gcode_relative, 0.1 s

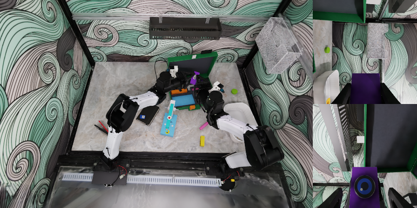R 409 -148 243, 96 29 -2, -1 -2 -100, 68. L 437 -125 243, 45 -89 1, 1 1 100, 40. Camera -159 45 956, 50 3 -86, 3 -100 -1

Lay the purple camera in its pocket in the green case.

T1 G91 G1 X0.5 Y0.2 Z0.0 A-0.2 B-0.1 C-0.1 S68.4
T2 G91 G1 X0.0 Y0.0 Z0.0 A0.0 B0.0 C0.0 S26.6
